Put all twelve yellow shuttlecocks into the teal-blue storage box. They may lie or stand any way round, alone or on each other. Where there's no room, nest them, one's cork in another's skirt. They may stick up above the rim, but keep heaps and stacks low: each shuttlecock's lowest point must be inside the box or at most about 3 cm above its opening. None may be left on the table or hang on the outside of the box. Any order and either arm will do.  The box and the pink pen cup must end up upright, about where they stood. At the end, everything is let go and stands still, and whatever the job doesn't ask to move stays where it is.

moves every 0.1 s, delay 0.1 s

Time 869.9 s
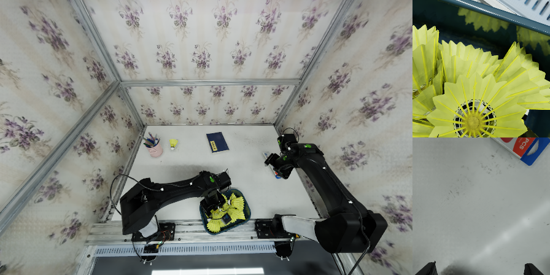C550 R587660327500598519572513431067 L511684282522593469419499441056

L497487505500497502500
L494474509500494504500
L488466517501487507512
L483464523501481510512
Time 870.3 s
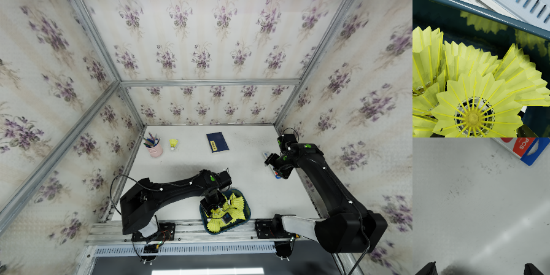C550 R587660327500598519572513431067 L512680283521593469420498439058

L473472529501477513507
L468477531502475514500
L466484533503475514500
L466488534503475514500
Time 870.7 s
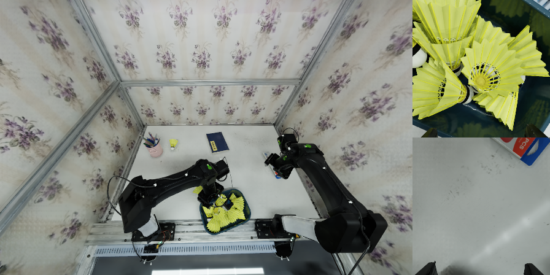C550 R587660327500598519572513431067 L507673292519594473436491423068

L468491535504475513484
L468493536504475513484
L469496537505475513491
L469498537505474513500
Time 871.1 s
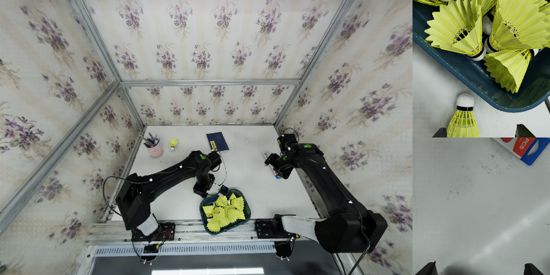C550 R587660327500598519572513431067 L499671303515597479459487410053

L469500537504474513500
L469501537504474513500
L469500538505474512500
L470500538506474512500
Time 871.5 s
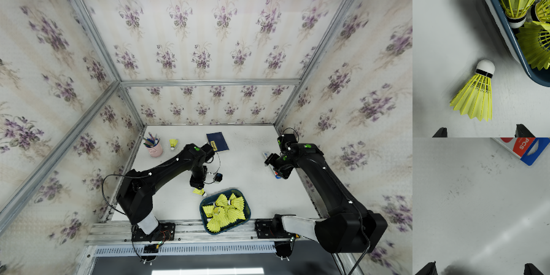C550 R587660327500598519572513431067 L492672314511598485486486402052

L470499538506474512500
L470499538506474511500
L469499538506474511500
L468499538507474510500
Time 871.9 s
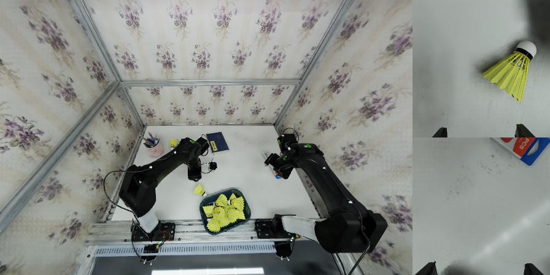C550 R587660327500598519572513431067 L484673325506599491513490401052

L469498538507474510500
L469498539508473510500
L469498540508473509500
L469499540509473509500
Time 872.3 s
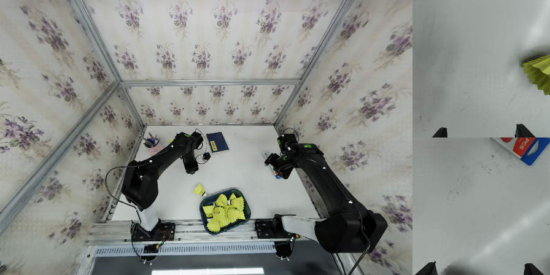C550 R587660327500598519572513431067 L477673336501600496539496408052

L469499540509473508500
L470498541510473508500
L470498542511473507500
L470498542511473507500
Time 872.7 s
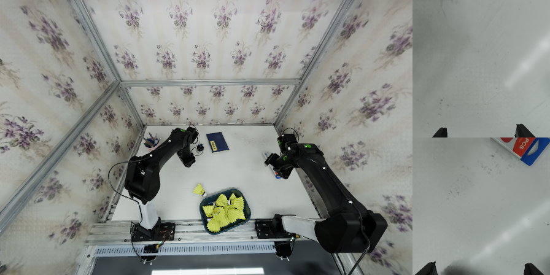C550 R587660327500598519572513431067 L469674346496600501561503421052

L469498542512473507500
L469497543512473506500
L468497543512473506500
L468497543513472506500
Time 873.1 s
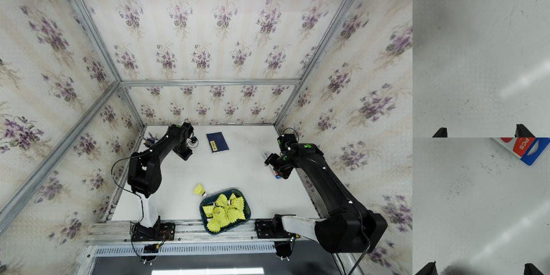C550 R587660327500598519572513431067 L462675357492599507579511440052

L468497542513472506500
L468497542513472505500
L468497542513473505500
L469496539513475504500
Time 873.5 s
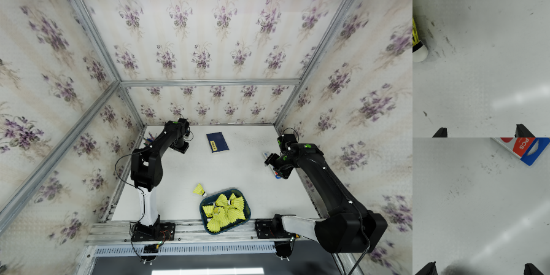C550 R587660327500598519572513431067 L455676369488598514592517464052

L474496530511480505500
L477496526509483504500
L479495523509485504500
L479496522508486504500
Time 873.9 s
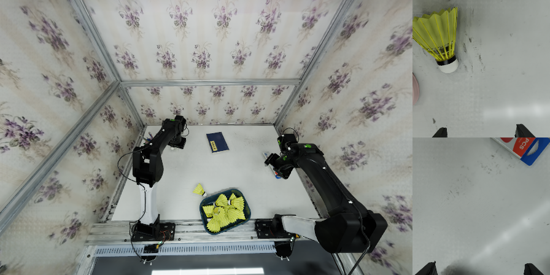C550 R587660327500598519572513431067 L450676376485597518597518483052

L479496518507488505500
L481496518506489505500
L483496516506491505500
L485496513505493505500
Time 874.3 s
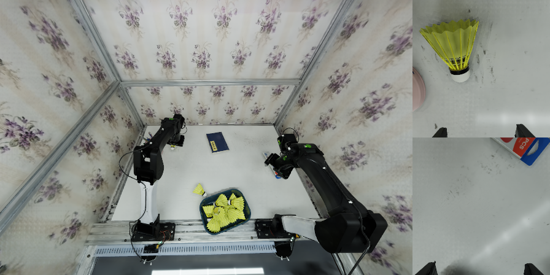C550 R587660327500598519572513431067 L448676380483596520598519494052

L484496511505493505500
L483496513505492505500
L483496514505492505500
L484497513505494505500
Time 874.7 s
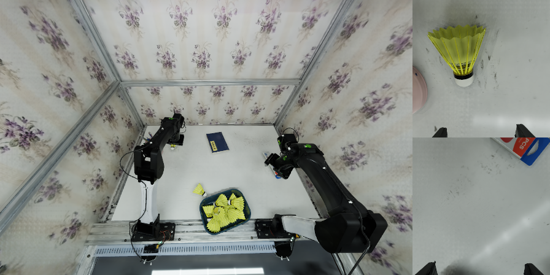C550 R587660327500598519572513431067 L447676382482596521598519499052

L485497509504495505500
L487496507503497505500
L487496507503497505500
L487497506503497505500
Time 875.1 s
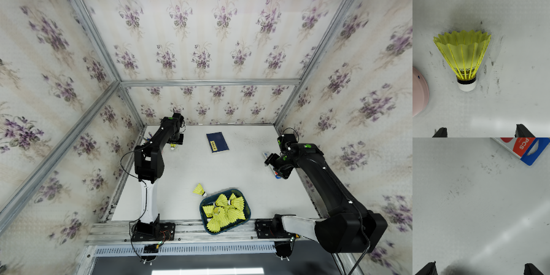C550 R587660327500598519572513431067 L446676383482596522598518501052

L487497506503497505500
L489497506503498504500
L493498504502498503500
L497498503
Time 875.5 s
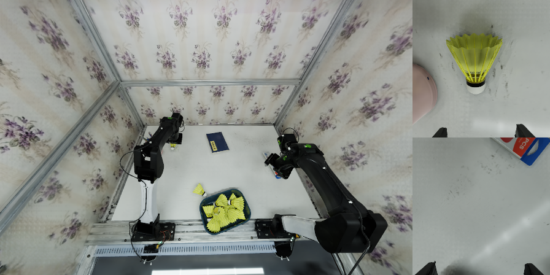C550 R587660327500598519572513431067 L443676384478595523598522504052

L500499502
hold
hold
hold
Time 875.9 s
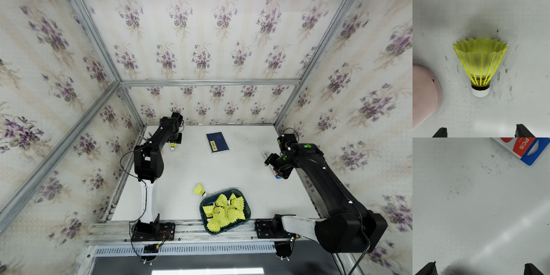C550 R587660327500598519572513431067 L442675385477594524597523505052

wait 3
L498512501
L495523503
L494533505499501500500
L492537505
L493530505
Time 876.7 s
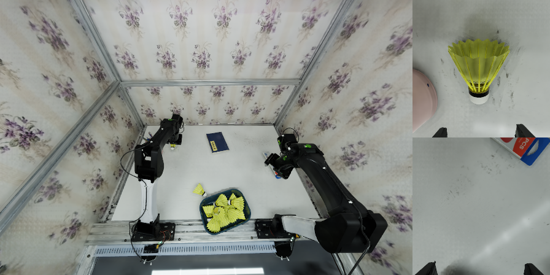C550 R587660327500598519572513431067 L442681386476594524597523505052

L494524505
L495518505
L495517505
L495518503
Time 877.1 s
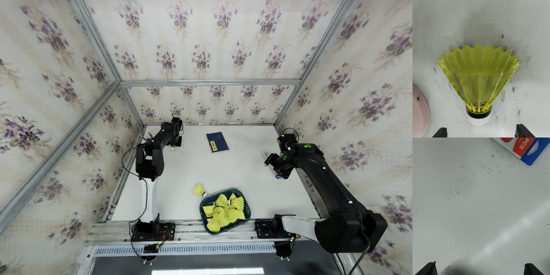C550 R587660327500598519572513431067 L440687388476594524597523506052

L496518501
L497515499
L497514499498502499500
L497514498
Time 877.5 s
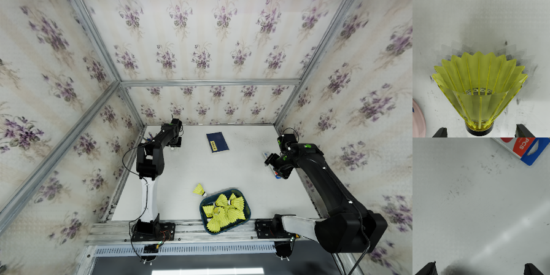C550 R587660327500598519572513431067 L439690389476594525597523506052

L497515499
L498514497498502499500
L499511497498502499500
L499509496498502499500
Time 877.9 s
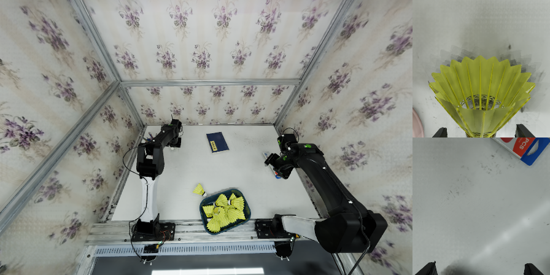C550 R587660327500598519572513431067 L438692390476594525597523506052

L500507497
L500507496
L500507496498502499500
L500506496
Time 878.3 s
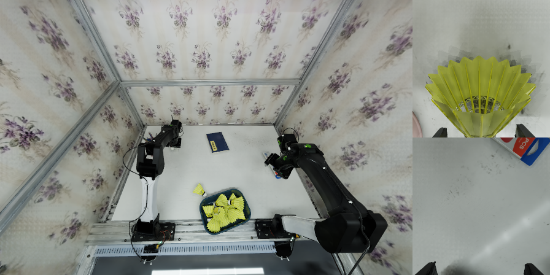C550 R587660327500598519572513431067 L438693390476594525597523505052

L500503498
hold
hold
hold
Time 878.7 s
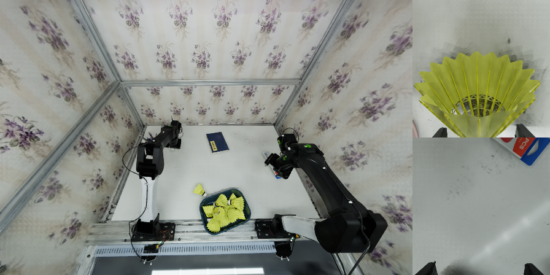C550 R587660327500598519572513431067 L438695389477594524597523504052

hold
L500499500500500500464
L500499500500500500464
L500498500500500500481
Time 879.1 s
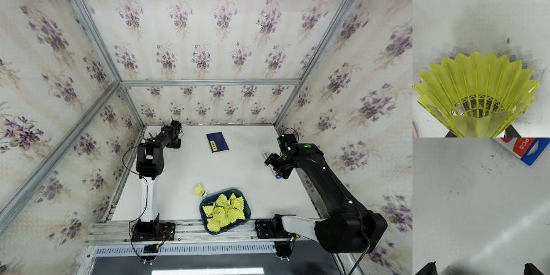C550 R587660327500598519572513431067 L438695389477595524597522503030

L500499500500500500492
L500499500500500500492
L500499500500500500492
L503483496499503500490
L506467492498506499490
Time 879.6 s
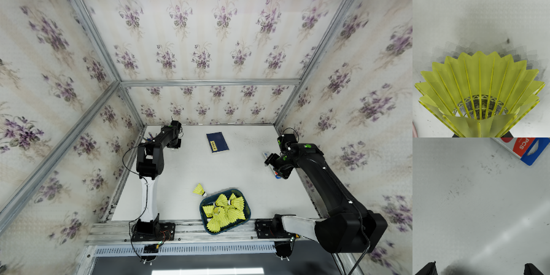C550 R587660327500598519572513431067 L438695389477595524597522503025

L513459483497511497490
L519453478497515496490
L523455470498517495490
L527465464497519495490
